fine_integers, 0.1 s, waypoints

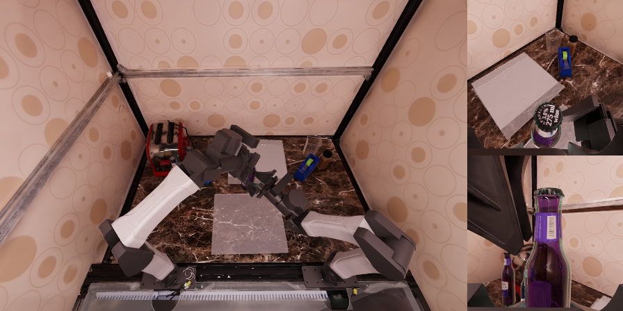R 304 0 230, 68 69 23, 71 -70 0, 45. L 281 21 317, 58 -57 -59, -70 -71 0, 56. Camera -125 62 876, 64 -1 -77, -1 -100 0
30393,-35,22954,-15167,-6353,-19205,4549,28088,2064,31697,23341,-9625,11935,5600

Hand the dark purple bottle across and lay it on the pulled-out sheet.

30306,-51,23050,-15069,-6455,-19222,2456,23818,6746,33049,24391,-7876,11754,5641
